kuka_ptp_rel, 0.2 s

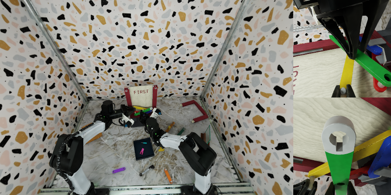R joints 40 110 58 42 17 70, 442 9 182, 91 39 -15, 3 -42 -91, 16. L joints -14 106 68 17 49 111, 453 66 216, 43 -88 -22, -2 24 -97, 8. Camera -43 -27 865, 68 0 -73, -2 -100 -2

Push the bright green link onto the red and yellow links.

R: PTP_REL {A1 -0.13, A2 0.20, A3 0.15, A4 0.04, A5 -0.13, A6 -0.02}
R: GRIP(1.5)
L: GRIP(0.0)
